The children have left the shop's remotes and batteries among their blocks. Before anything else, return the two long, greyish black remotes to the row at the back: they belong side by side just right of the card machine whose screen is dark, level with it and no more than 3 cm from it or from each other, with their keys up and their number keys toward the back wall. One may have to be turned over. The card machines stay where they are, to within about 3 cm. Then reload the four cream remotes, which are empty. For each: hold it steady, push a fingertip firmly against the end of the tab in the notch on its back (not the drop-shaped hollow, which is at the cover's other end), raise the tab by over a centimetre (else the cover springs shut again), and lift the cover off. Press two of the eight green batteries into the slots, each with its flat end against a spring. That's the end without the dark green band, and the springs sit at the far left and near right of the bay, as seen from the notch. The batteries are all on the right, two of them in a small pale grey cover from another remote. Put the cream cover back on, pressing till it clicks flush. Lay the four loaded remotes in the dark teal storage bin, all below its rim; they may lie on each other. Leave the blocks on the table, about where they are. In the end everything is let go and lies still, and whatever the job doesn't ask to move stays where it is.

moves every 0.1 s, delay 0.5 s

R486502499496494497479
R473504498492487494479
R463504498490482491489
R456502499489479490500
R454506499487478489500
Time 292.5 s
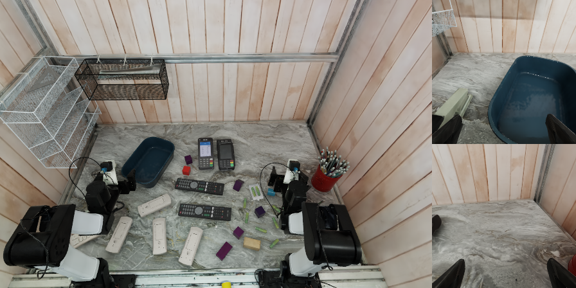C550 R569694383512520597599501488093 L404695383502522598600497499093

R454509497485478489500
R455511495485477488500
R456512494485477488500
R456512493485477488500
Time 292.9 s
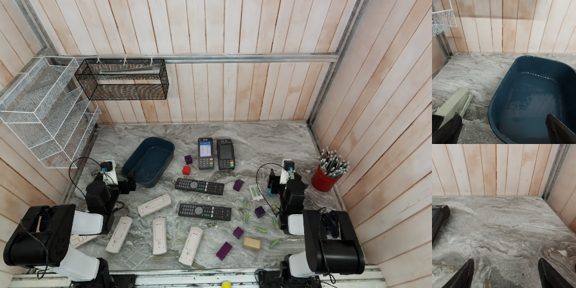C550 R563695382503526597600496498072 L404695383502522598600497499093

R455510492485477488500
R455509492485477489500
R456511491485477489500
R457514490484477488500
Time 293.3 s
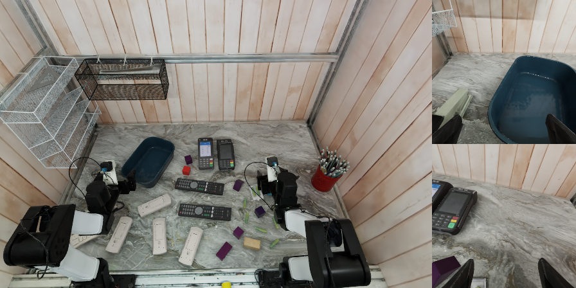C550 R549696383486538591597487521072 L404695383502522598600497499093

R458516489483477488500
R458515489484477488500
R458514488484477489500
R458514486484477489500
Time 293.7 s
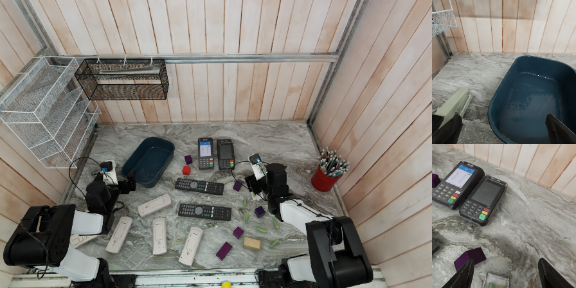C550 R535697383471551581588481543072 L404695383502522598600497499093

R459513486484477489500
R459512485484477489500
R460512485483477488500
R461512483483477488500
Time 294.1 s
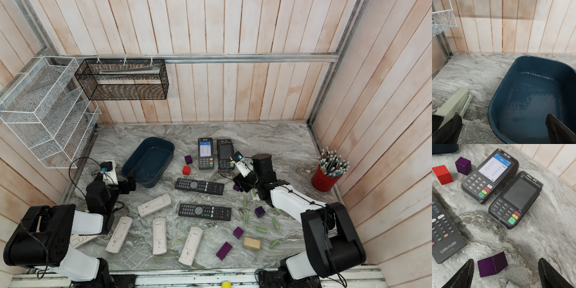C550 R522699383462565566574479564072 L404695383502522598600497499093

R463513482483477489500
R476512481486483492500
R480511481486485492500
R483509482487486492500
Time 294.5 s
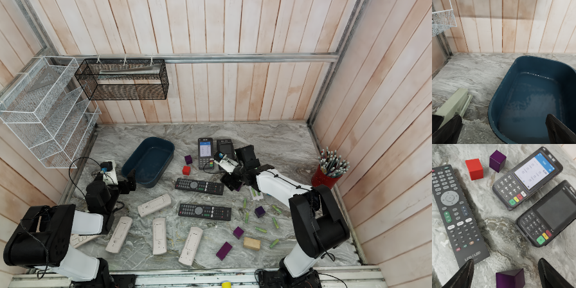C550 R508701382457577547556482581072 L404695383502522598600497499093

R479507485488486493500
R483507484490488495500
R488508483490489495500
R490508485491490496500
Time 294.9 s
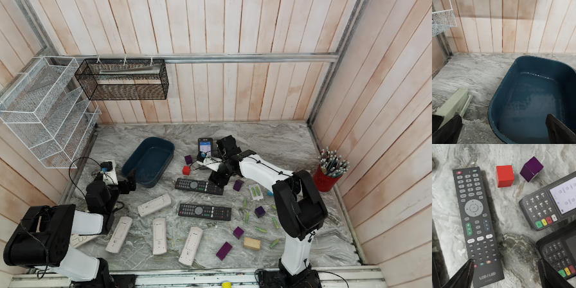C550 R496703382457585530538487592072 L404695383502522598600497499093

R489506488491491496500
R490506487492492497500
R493508487493494498500
R496510487494495499500
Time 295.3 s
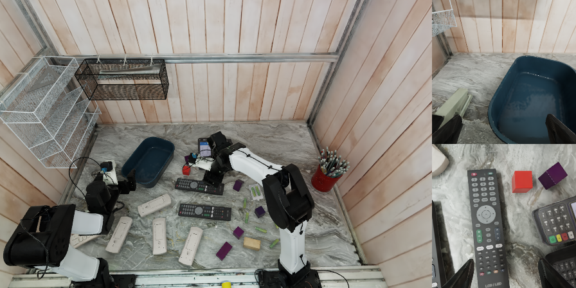C550 R490705381460590519527492596072 L404695383502522598600497499093

R497511488495496499500
R497509489495497500500
R497508490495497500500
R497508490495497500500
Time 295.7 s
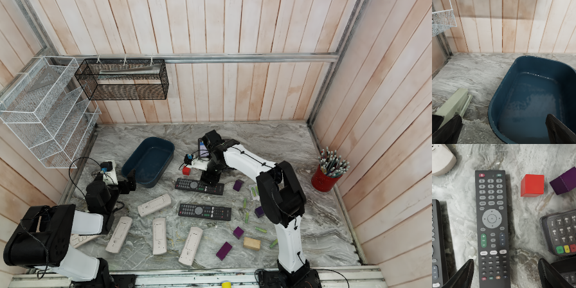C550 R487706380462592513521495598072 L404695383502522598600497499093

R497508490495497500500
R497507490496497500500
R497505490496497500500
R498505491496498500500
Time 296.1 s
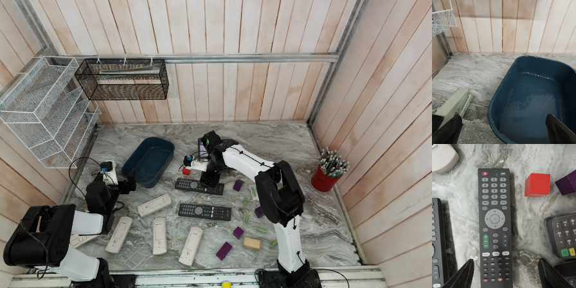C550 R487707380463592512520496598072 L404695383502522598600497499093

R500505493497499499500
R501503495
R501501497
R501501498
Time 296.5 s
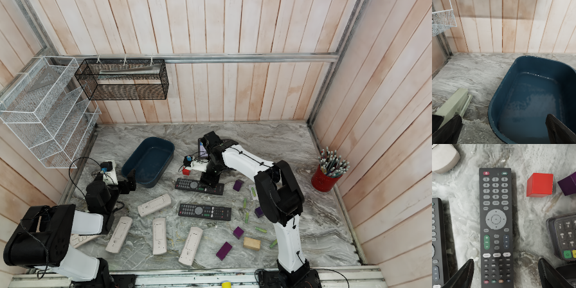C550 R487708379462592511519496598072 L404695383502522598600497499093

hold
hold
hold
hold
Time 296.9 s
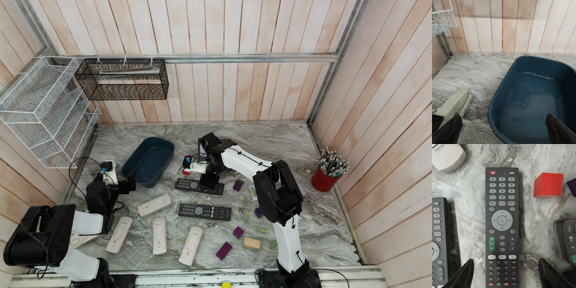C550 R486709378462592508518499598072 L404695383502522598600497499093

hold
R499507500
R499514499
R498518499500500501500
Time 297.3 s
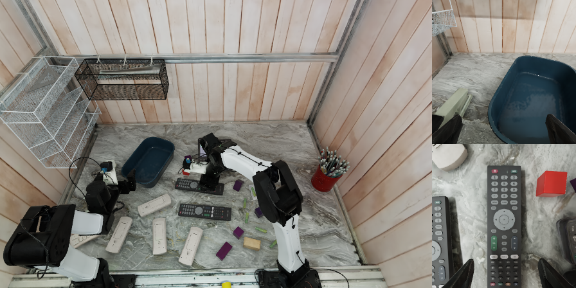C550 R486709377463593507517500598072 L404695383502522598600497499093

R497516502
R496510505
R496508505
R496508505
R497510504
R497511503
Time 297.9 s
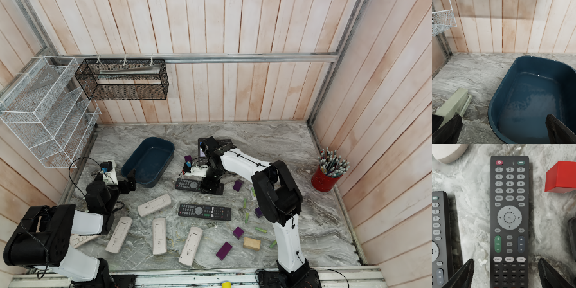C550 R487713375464593506517501599072 L404695383502522598600497499093

R497511503
R497509503
R497506504
R497503504
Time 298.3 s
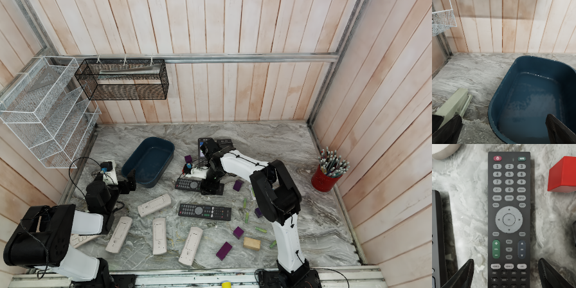C550 R487716376463593506517500599072 L404695383502522598600497499093

R497502503
R497501503
R498502502
R498502502
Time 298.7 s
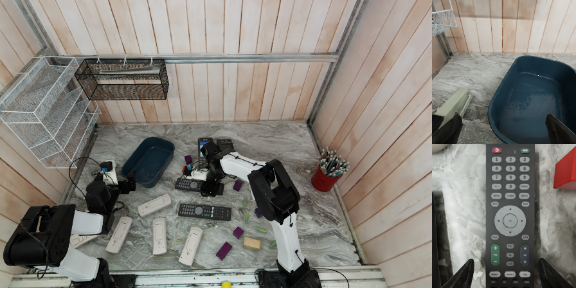C550 R487719376463593506517500599072 L404695383502522598600497499093

R498501502
hold
hold
hold
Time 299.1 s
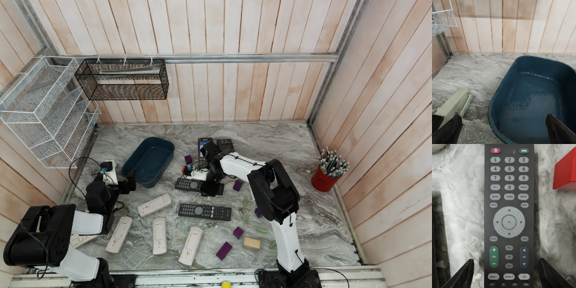C550 R486719376463593507517500599072 L404695383502522598600497499093

hold
R500499501500501500465
R500499501500501500465
R500499501500501500482
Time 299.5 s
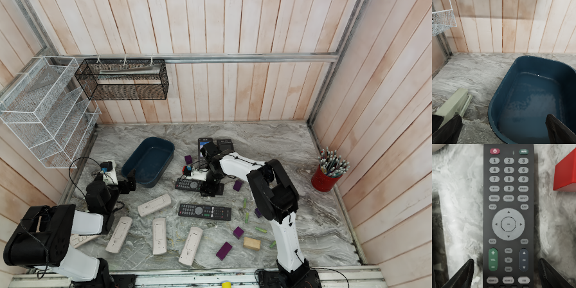C550 R486720376462592507517500599072 L404695383502522598600497499093

R500499501500501500489
R500499500500500500489
R500499500500500500489
R500475500
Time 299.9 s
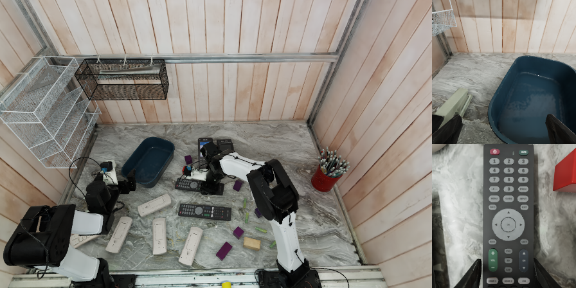C550 R486720376462592507517500599053 L404695383502522598600497499093

R500451501
R501436502501504500490
R503429503502508501490
R511443503501510501490
R517458505501511500490
R523474511501516499490
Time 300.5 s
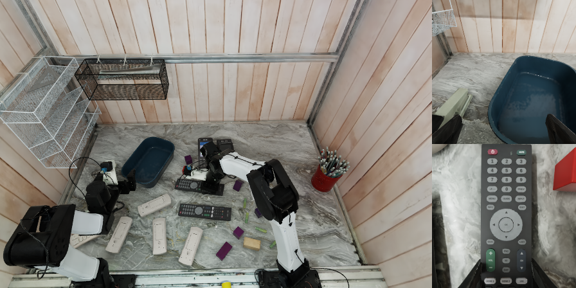C550 R486718376463593506518501598050 L404695383502522598600497499093

R528481517501522498490
R531481524503526499490
R533479528505528500490
R535480531505529500490
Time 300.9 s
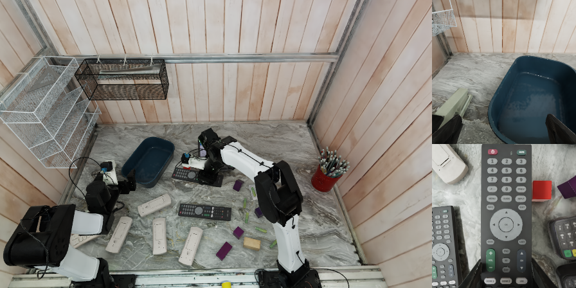C550 R485703378461592508523501597050 L404695383502522598600497499093

R536481533506530500490
R537483534506530500490
R536483535506530500490
R536483536507529500490
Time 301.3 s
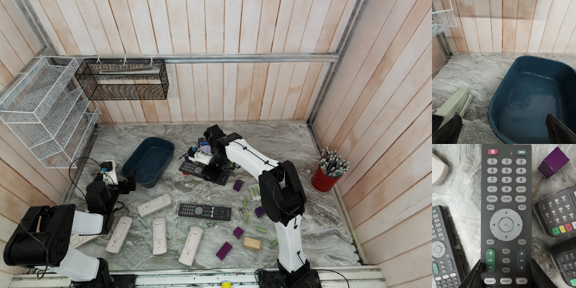C550 R492702382466593512542504591050 L404695383502522598600497499093

R536483537507530500490
R535483539507530500490
R535485540507530499490
R535490539505530499490
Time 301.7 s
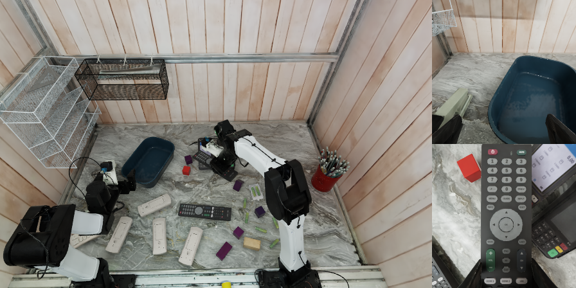C550 R503701390472594520566504575050 L404695383502522598600497499093

R536494536504530498490
R535495532503530498490
R533494528503530498490
R529495524503524498490
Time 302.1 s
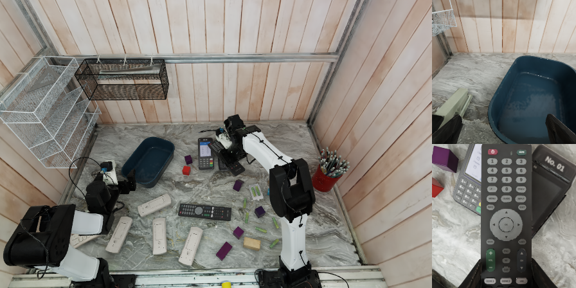C550 R513699398478593529585503553050 L404695383502522598600497499093

R527496522503519497490
R522503516503514497490
R517509512503511497490
R512518508503507497490
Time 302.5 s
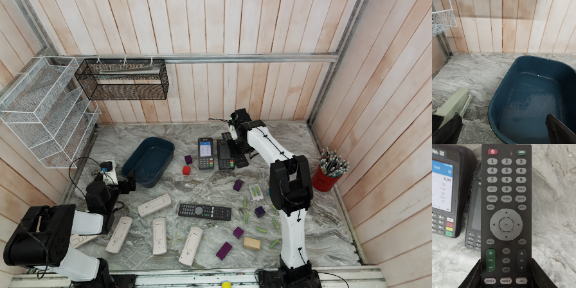C550 R522699408487593535596503527050 L404695383502522598600497499093

R510527507504505497490
R508522507504503497490
R507520509504503497490
R506514513506502497490
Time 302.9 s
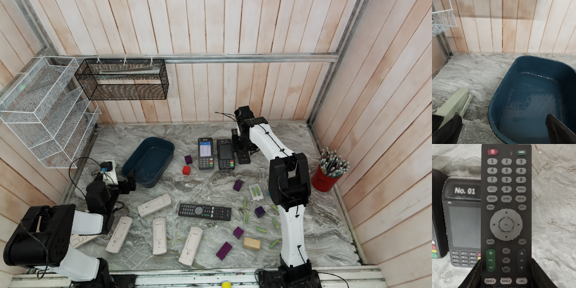C550 R528700412493593536599503510050 L404695383502522598600497499093

R507514512506502497490
R508511510505502497490
R508510509505502497490
R507508509505502497490
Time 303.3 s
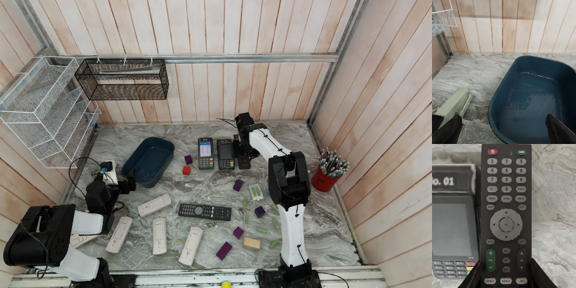C550 R529709411495594534600503507050 L404695383502522598600497499093

R507507508505502497490
R507507508504502497490
R508507508504502497490
R507508508504502496490
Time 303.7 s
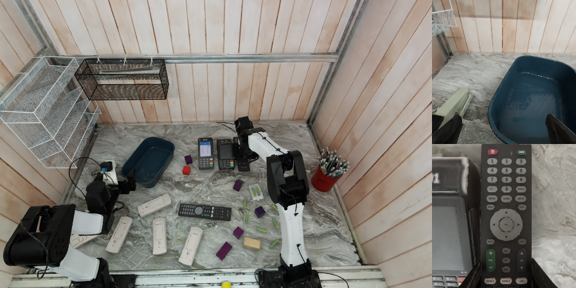C550 R529714412495594535600503506050 L404695383502522598600497499093

R508509507504502496490
R508506506504502496490
R508502507504502497490
R508500506503502497490
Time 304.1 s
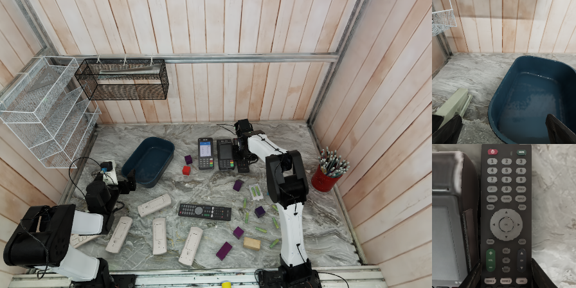C550 R529717412495593536600503506050 L404695383502522598600497499093

R508500505503502497490
R507500505503501497490
R507500505503501497490
R506499504502501497490
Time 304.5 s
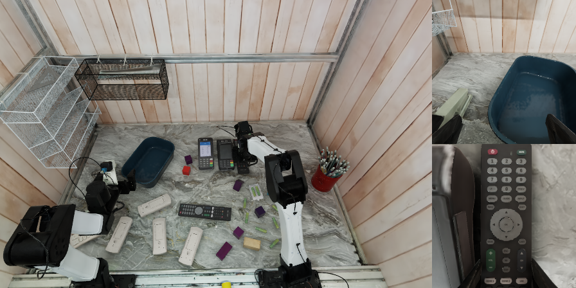C550 R529719413495593537600503506050 L404695383502522598600497499093

R505499503
R503499502
R502499502
hold
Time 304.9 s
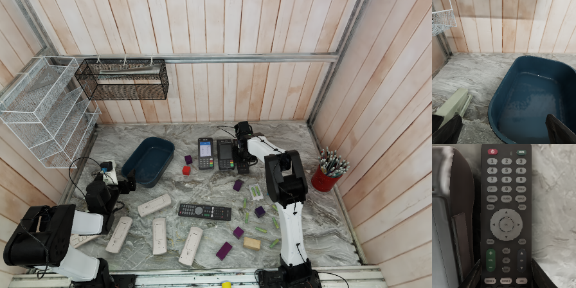C550 R529719413496593538600502506050 L404695383502522598600497499093

hold
hold
R500499500500500500514
R500499500500500500509
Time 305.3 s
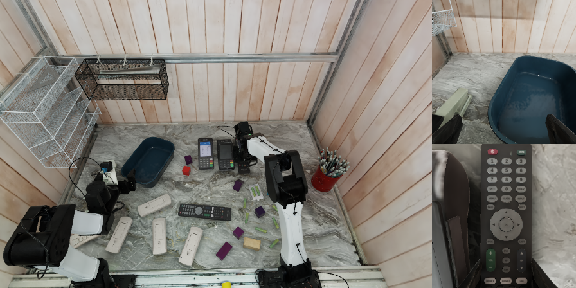C550 R530719414498592539600500505050 L404695383502522598600497499093

R500499500500500500505
R498499500
R498500499
hold
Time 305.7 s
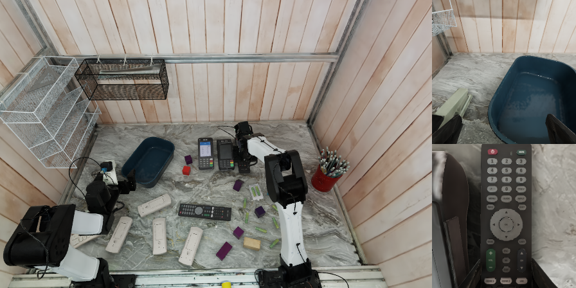C550 R530719414498592539600500505051 L404695383502522598600497499093

hold
R499477500
R499454500
R499434500
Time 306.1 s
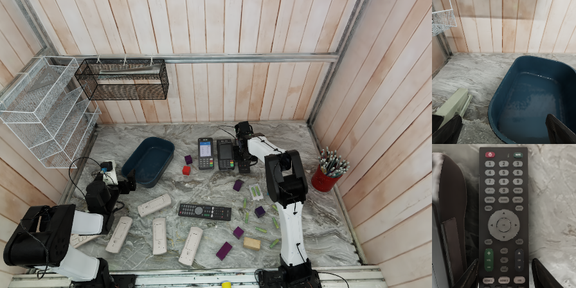C550 R531719414499592539600500504058 L404695383502522598600497499093

R500425496
R501439487
R501455481498499500500
R497475472497493500500
R492485470497488500500
R484491463498481500500
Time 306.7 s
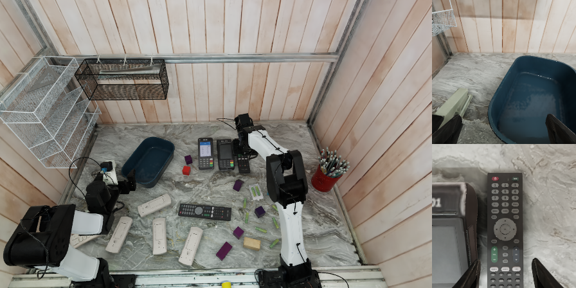C550 R530708417498591540600500504058 L404695383502522598600497499093

R476493458499476501500
R478492469501481501500
R476490472503480502500
R475491471504478503500
